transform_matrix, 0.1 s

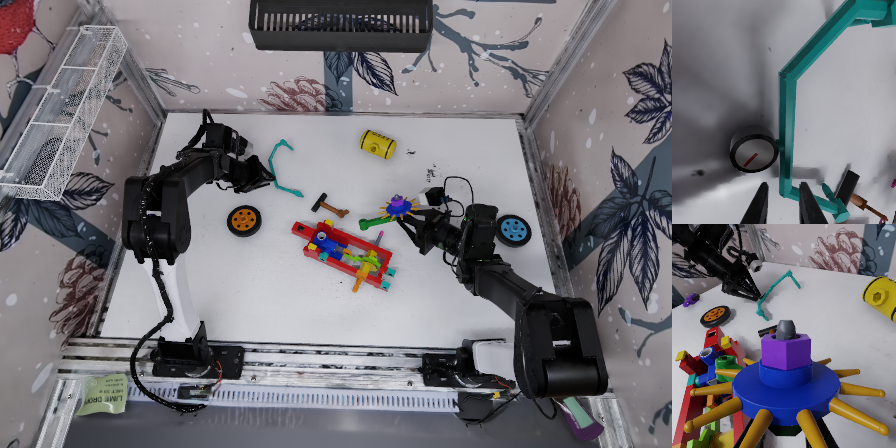R 318 -160 126, 58 75 -31, 72 -65 -23, 25. L 476 195 33, 32 -57 -76, 17 -76 63, 20. Camera -100 -22 908, 45 3 -89, 4 -100 -1
right matrix: 0.370 0.724 0.582 0.318 0.091 -0.652 0.753 -0.160 0.924 -0.226 -0.307 0.126; gripper: 0.025
left matrix: 0.934 0.166 0.316 0.476 0.326 -0.757 -0.566 0.195 0.145 0.632 -0.761 0.033; gripper: 0.020

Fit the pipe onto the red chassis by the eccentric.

right matrix: 0.371 0.722 0.584 0.318 0.090 -0.654 0.751 -0.160 0.924 -0.226 -0.308 0.126; gripper: 0.000
left matrix: 0.937 0.161 0.311 0.483 0.318 -0.759 -0.567 0.188 0.145 0.631 -0.763 0.023; gripper: 0.018
